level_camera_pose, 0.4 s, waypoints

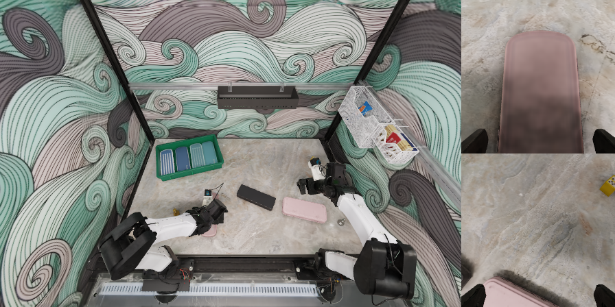R 359 747 456, -12 75 65, 98 1 18, 94. L -106 861 365, -1 80 61, 100 1 -1, 93. Camera 895, 0 76 65, 100 1 0
R590687364488575565598501518094 L473715341499580561600501499093

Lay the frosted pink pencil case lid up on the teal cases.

L473718341500579561600500499093
